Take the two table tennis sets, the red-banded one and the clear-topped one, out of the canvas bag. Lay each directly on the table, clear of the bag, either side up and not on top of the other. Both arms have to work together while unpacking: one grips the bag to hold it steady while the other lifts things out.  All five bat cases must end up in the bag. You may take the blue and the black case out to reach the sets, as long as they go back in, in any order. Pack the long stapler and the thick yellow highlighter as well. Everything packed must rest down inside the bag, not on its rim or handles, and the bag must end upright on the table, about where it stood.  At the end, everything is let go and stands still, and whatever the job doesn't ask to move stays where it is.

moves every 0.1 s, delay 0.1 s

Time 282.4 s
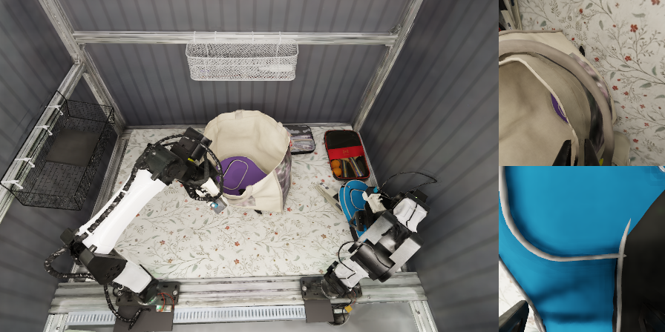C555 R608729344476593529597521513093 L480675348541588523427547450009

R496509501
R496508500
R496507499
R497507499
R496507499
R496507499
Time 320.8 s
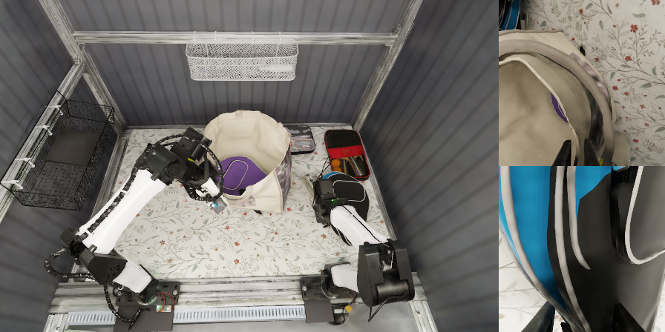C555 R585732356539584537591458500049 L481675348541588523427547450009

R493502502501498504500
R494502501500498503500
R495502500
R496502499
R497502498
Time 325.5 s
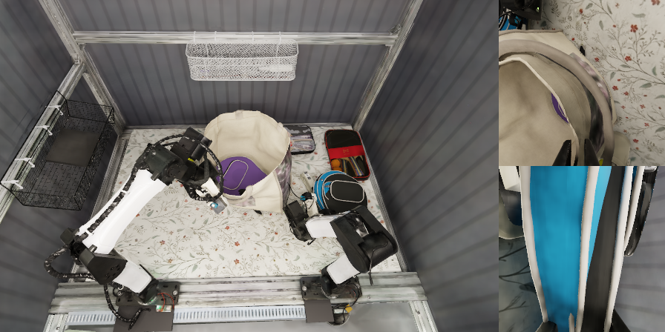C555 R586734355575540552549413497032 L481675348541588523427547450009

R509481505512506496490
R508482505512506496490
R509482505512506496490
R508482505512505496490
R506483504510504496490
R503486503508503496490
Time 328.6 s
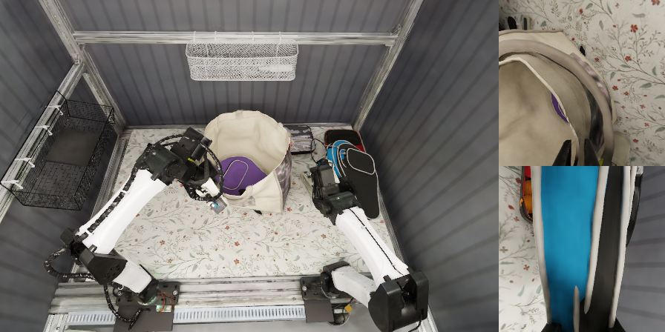C555 R589690364563550560560420504027 L481675348541588523427547450009

R480459520488468507490
R477462521489466506490
R473464522490465505490
R470468523491464504490
R468469523493464503490
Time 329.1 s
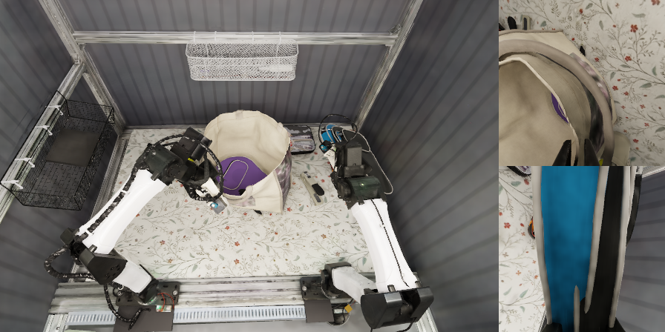C555 R587670370543558570557423529027 L481675348541588523427547450009

R466469522495463503490
R464469521497463503490
R460469521499463503490
R456470521500463502490
R451472522501463502490
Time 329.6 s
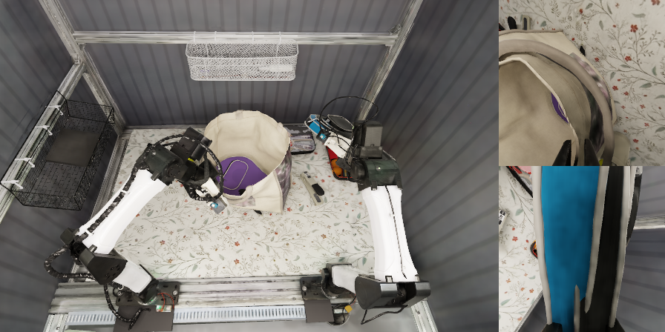C555 R581656377519561577542424550027 L481675348541588523427547450009

R448474522502464502490
R444477521503464503490
R442478520503465503490
R450484515503471504490
R449486514503472504490
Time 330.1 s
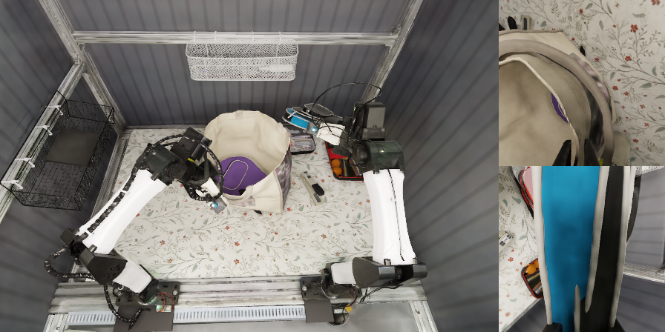C555 R568647384496560580521422559027 L481675348541588523427547450009

R446487514503471504490
R449487514503474504490
R446488515503473504490
R444490514503473504490
R447489512503474505490
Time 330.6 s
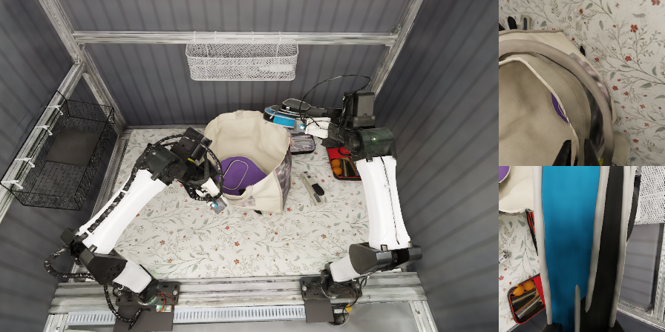C555 R555644389479559578505421561026 L481675348541588523427547450009

R444491513503473505490
R442492512503473505490
R444492511503474505490
R442494511504473506490
R443494510504474506490
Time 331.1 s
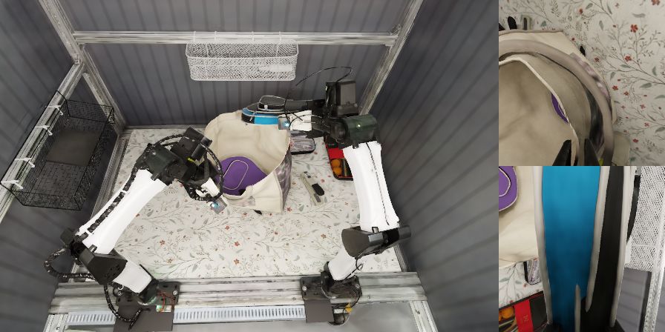C555 R540643394463558573490420559026 L481675348541588523427547450009

R444494510504474507490
R454491507504478507490
R459491505504480507490
R462490503504482507490
R461490502504482508490
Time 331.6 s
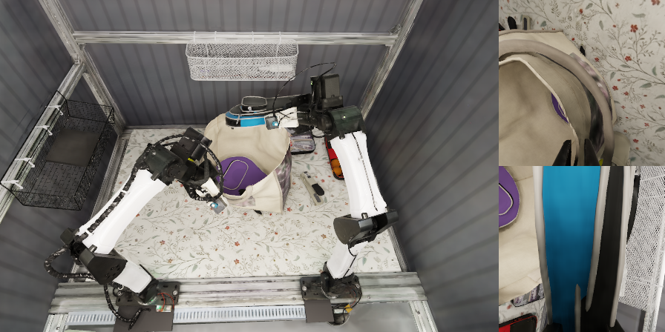C555 R529643398452557567480419555026 L481675348541588523427547450009

R463492502503482508490
R466493502503483508490
R469492502503484507490
R469492501503485507490
R469491500503485507490
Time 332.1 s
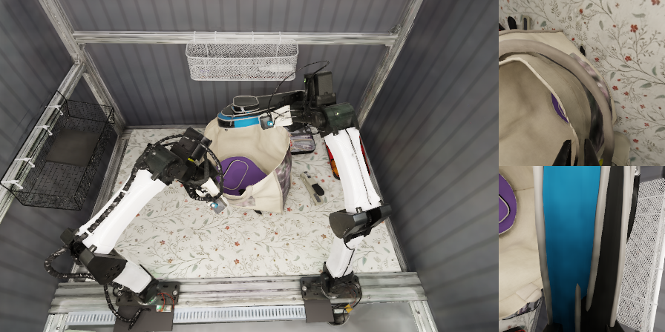C555 R523643400447556563476418552026 L481675348541588523427547450009

R470493499502485507490
R472494499501486507490
R475495497500487507490
R478496496500489507490
R480497494499489507490
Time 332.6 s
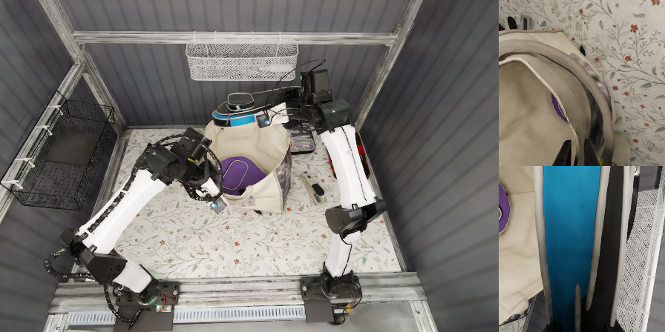C555 R520642402444554563474417549026 L481675348541588523427547450009

R480497494499489507490
R480497494499489507490
R482497495499490506490
R484497496500492506490
R489496498500494505490
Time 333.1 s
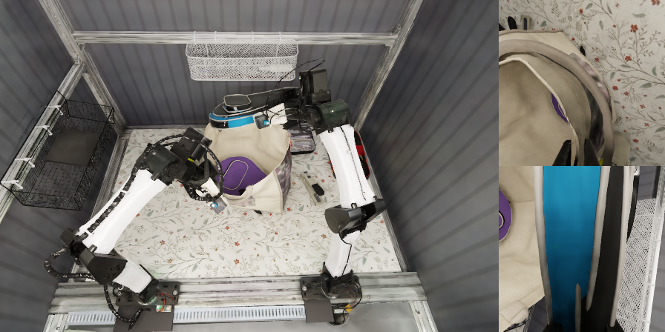C555 R517643401439553559474416548026 L481675348541588523427547450009

R493495497501496504490
R496497498500497502490
R498499499
hold
hold
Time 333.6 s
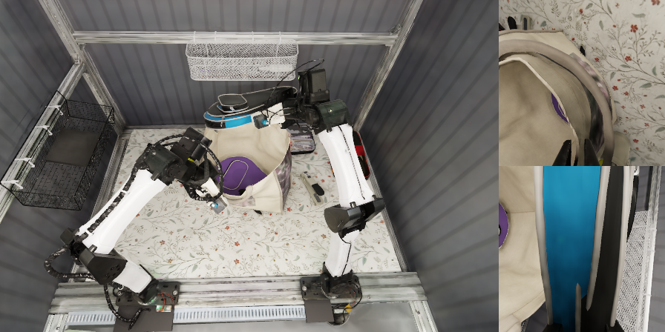C555 R514641400434550556475415546026 L481675348541588523427547450009

hold
hold
R502501499
R502503499
R502503500
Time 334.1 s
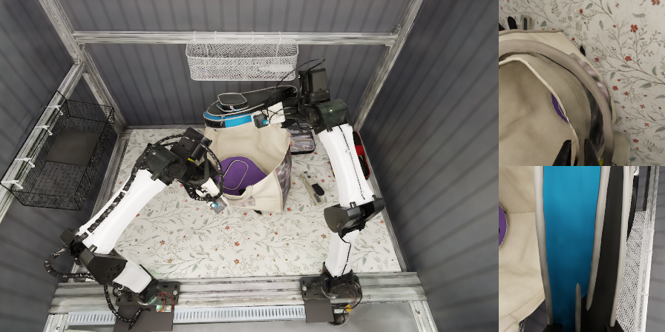C555 R514641400434550556475415546026 L481675348541588523427547450009

R502503500
R501502500
hold
hold
hold
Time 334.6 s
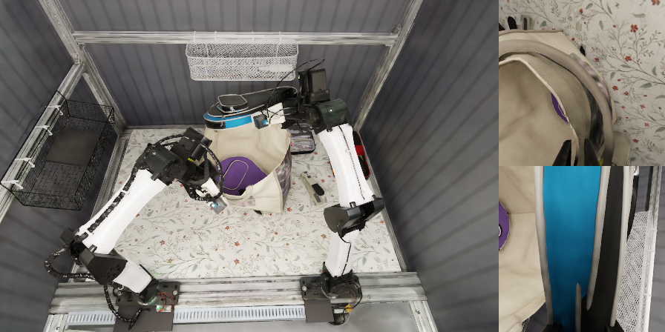C555 R514641400434551556475415547026 L481675348541588523427547450009

hold
R499508497500502494490
R498516493499504488490
R496523489498504483490
R497527486497505480490
R500529487497506478490
R503533488496507477490
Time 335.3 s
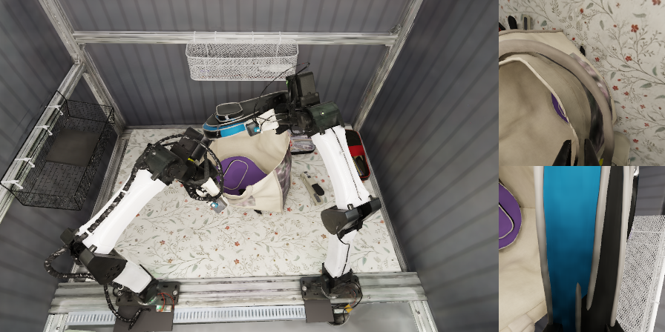C555 R511646396443559557465419548026 L481674349541588523428547449009

R504540489494509476490
R505547489491510475490
R505556489487513474490
R505554495488516477490
R503545497491519482490
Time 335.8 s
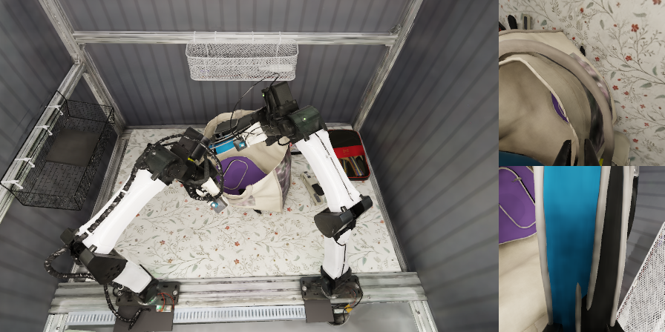C555 R507657391461573556450432553026 L480675349541588523428547449009

R504535500495523486490
R503527500497524492490
R501525500497525496490
R500525500497525498490
R500528500497526499490
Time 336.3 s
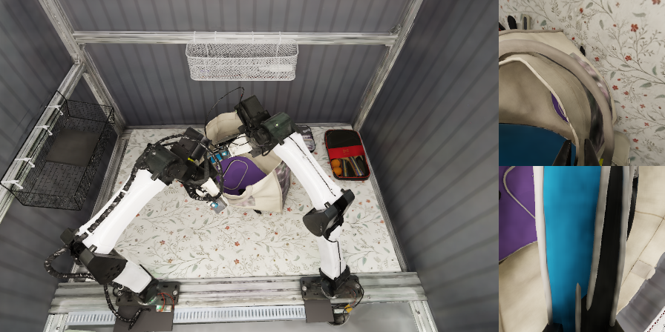C555 R503669389483581557456442569026 L480675349541588523427547450009

R500527498497525499490
R501525496497525500490
R505522494496524502490
R506519493496524505490
R507516491496523507490
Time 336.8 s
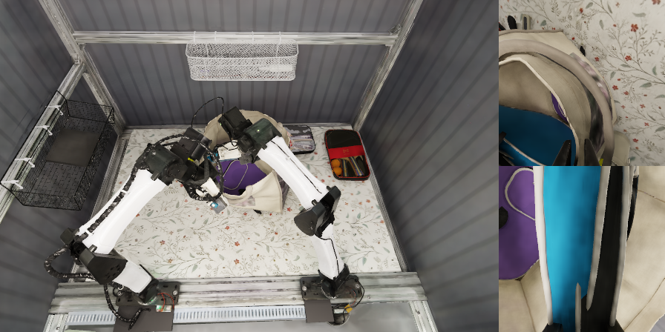C555 R501678388496584555476446581026 L480675349541588523427547450009

R507516489495522509490
R507515487495521509490
R507510485496520510490
R506505486498519511490
R506501487500517511490
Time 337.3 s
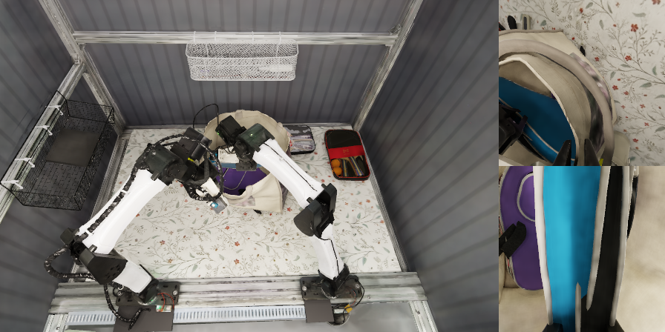C555 R502688385503588547501453588026 L480675349541588523427547450009

R505501494503514509490
R504504501506510507490
R503507506508506504490
R504507510510504502490
R504505509508503500490
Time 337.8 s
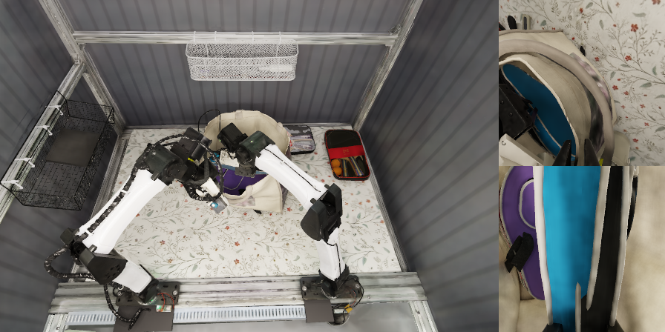C555 R503693383501588548516453587026 L480675349541588523427547450009

R505507508507503498490
R507508506506502497490
R508509505505502496490
R507508505504502496490
R507509505504502496490
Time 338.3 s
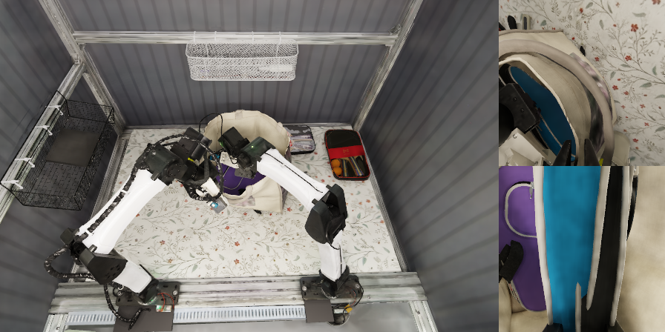C555 R502695386501584554518447583026 L480675349541588523427547450009

R507512505504501496490
R508514505504501496490
R507515506503501495490
R507513504502501495490
R506512503501501496490
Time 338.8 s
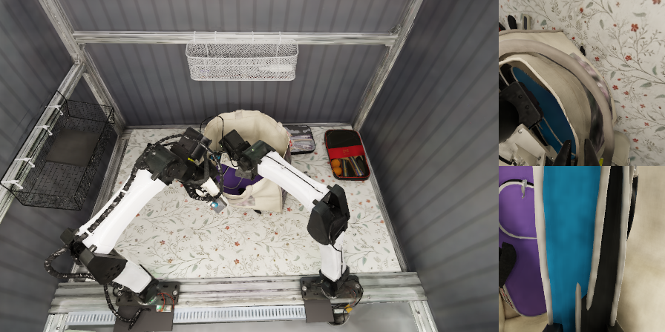C555 R503697387502582558518443580026 L480675349541588523427547450009

R506512501500501496490
R506511500499501496490
R507511500499501496490
R507511500499501496490
R506511499499501496490
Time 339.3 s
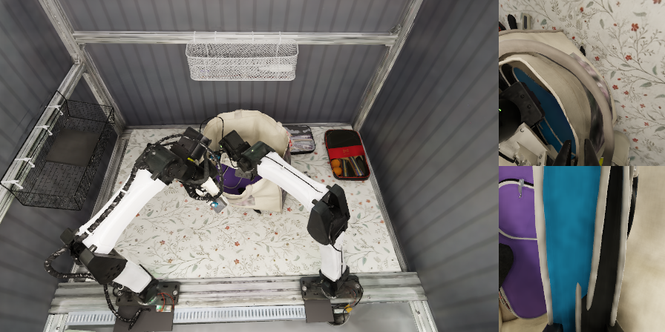C555 R503697388502581559519442579026 L480675349541588523428547449009

R505510497498500496490
R505509497497500496490
R505508497497500497490
R505508497497500497490
R504507497497500497490
R504507497497500497490
R504507497497500497490
R504506497497500497490
R503506497497500498490
R503506497497500498490
R503506497498500498490
R503506497498500498490
R503506497498500498490
R503505498498500498490
R503505498
R502505498
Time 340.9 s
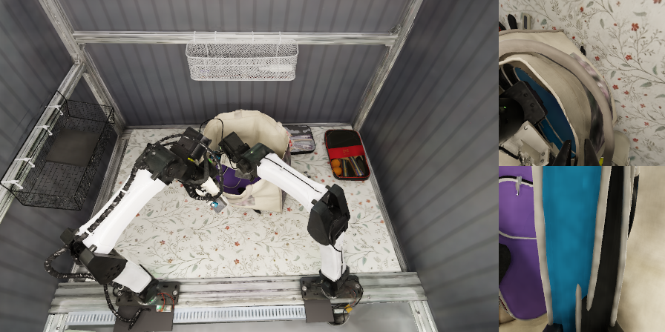C555 R503698388503580560518440578026 L480675349541588524428547449009

R502505498
R502505498
R502504498
R502504498
R502504498
R501504498
R501504498
R501504498
R501503498
R501503498
R501503498
R501503498
R501503498
R501503498
R500503498
R500503498
R500502498
R500504498498499500504
R500506498
R500505500498499500514
R500503502498499500510
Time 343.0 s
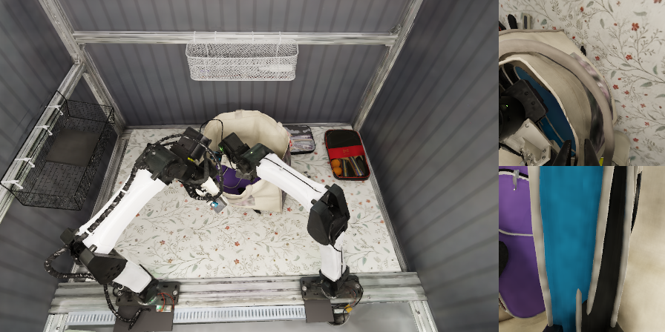C555 R505699388506580560517440578028 L480674349541588524427547450009

R496497506500498503516
R486479515506498509509
R483472518508498512515
R483465521511499513510
R482463520511499514512
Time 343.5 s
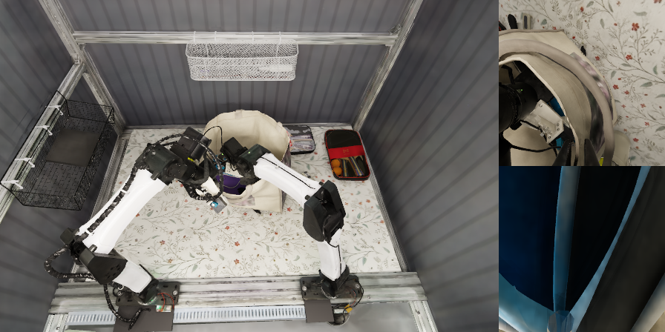C555 R509709384514587547511452587052 L480674349541588524428547450009

R482460520512499516507
R480460518511499518506
R478462514510498519500
R475465511509496520500
R474467509509495520500
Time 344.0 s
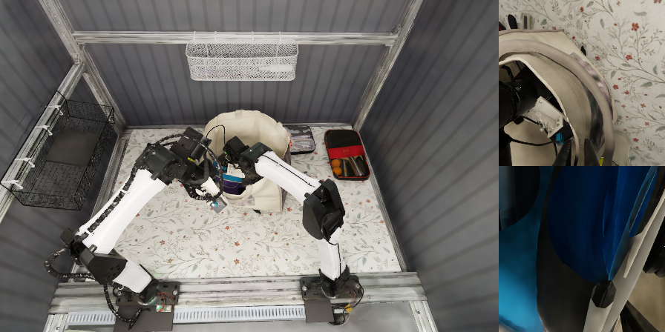C555 R510711382511591539511460591064 L480674349541588524427547450009

R474469509509495519500
R473466511511495520500
R472465512512495521500
R471465511512494521500
R469463512512494522500
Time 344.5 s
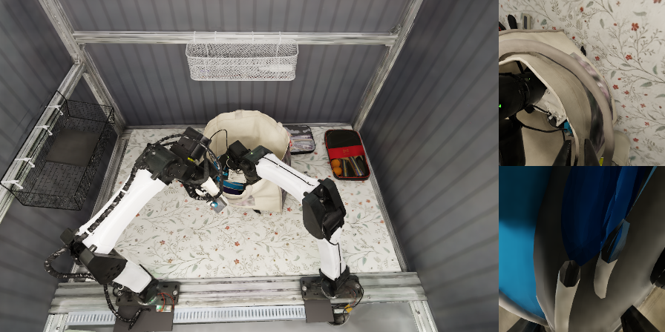C555 R510718378508595530510470595064 L480675349541588524427547450009

R469462514512494522500
R469462516512494522500
R469461518513494523500
R469462517513494523500
R469462517512494523500
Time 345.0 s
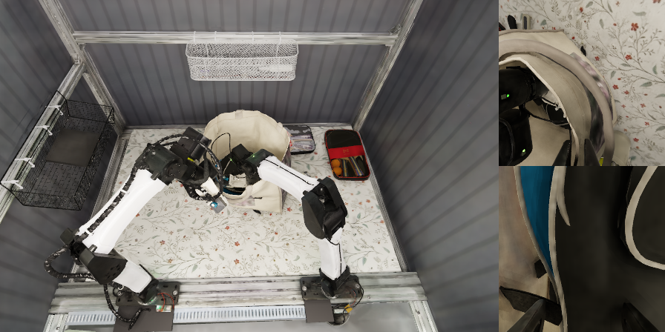C555 R509724375501598521507479597064 L480675349541588523427547450009

R468465515511493523500
R467468514510493522500
R467467514511493521500
R467469514510494520500
R468472514509494520500
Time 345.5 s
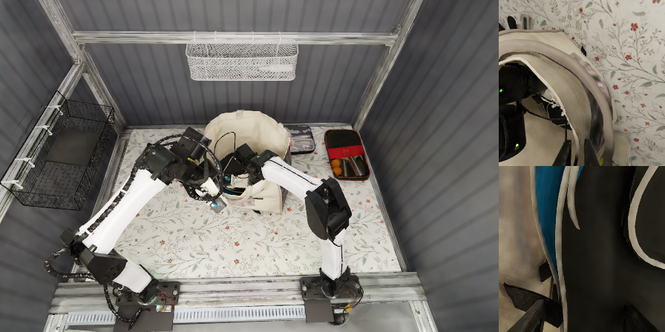C555 R508724374493598518505482598064 L480675349541588523427547451009

R469474514508494520500
R469476512508494521500
R469479511507494521500
R470481511506494520500
R473482513507495518500
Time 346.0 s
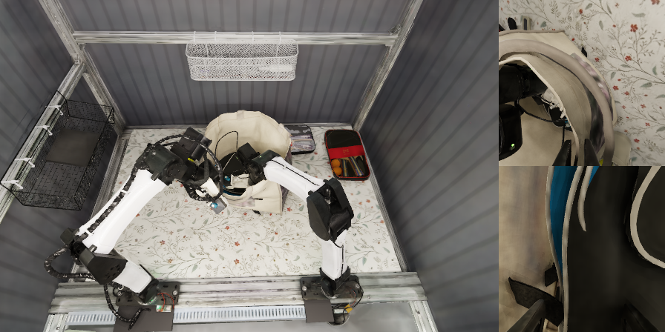C555 R506724373485598515503485599064 L481675348541588523427547451009

R476482514508496516500
R478482514508497514500
R480483515508498513500
R481483515508498513500
R482483515508499511500
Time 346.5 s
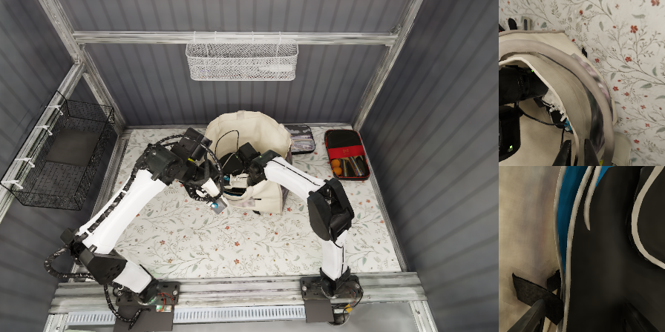C555 R504723372480597513501487599064 L481675348541588523427547451009

R486485515508499509500 L498500501
R489486516508500507500 L498500502
R492487515508501505500 L498500502
R496489513507502503500 L498500502
R499490510506502501500 L498500502
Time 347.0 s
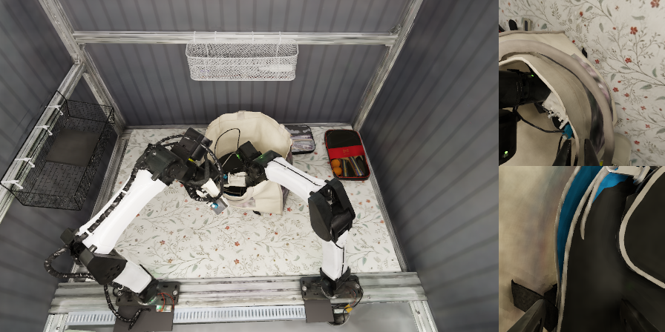C555 R500722373471595515500485599064 L481674348542588522427547451009

R501492507504502500500 L498500502
R501494504503501499500 L498500502
R500494503 L498500502
R500495502 L498500502
R499495501 L498500502
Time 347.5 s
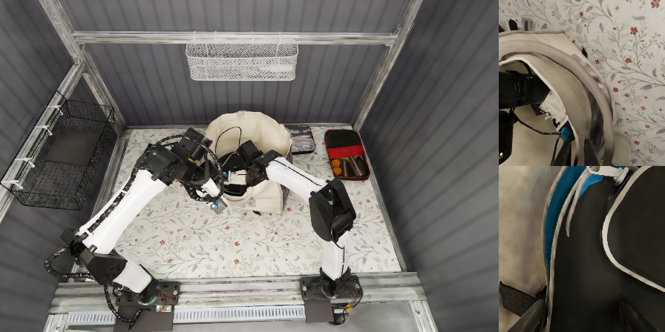C555 R500721375471594518502482598064 L481674348542588522427547450009

R498495500 L498500501
R498495500 L499500501
R498495500 L499500501
R497495500
R497495500
R498495500
R498497499
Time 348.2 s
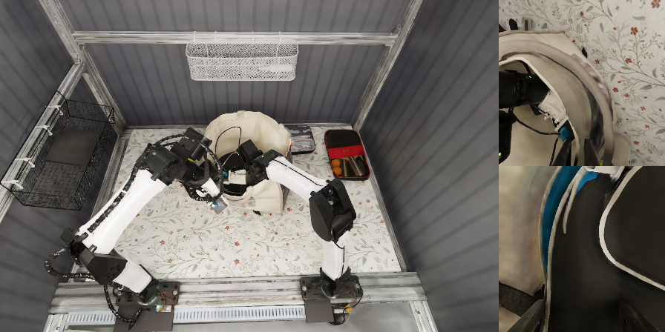C555 R500721376472594519502481598064 L481674348542588522427547450009

R498497499
R499498499
R499498500
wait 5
R499494498500500502500
R498489497499499504500
R497479497499498505500
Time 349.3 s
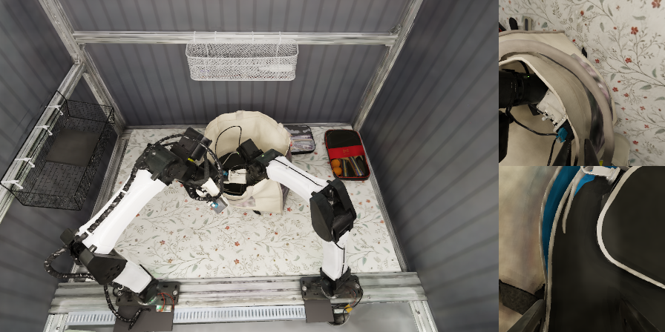C555 R500719376471594519502480598064 L481674348542588522428547449009

R495472497500497506500
R495465498501497506500
R497463498502497506500
R499461502503499505500
R502461504503500504500
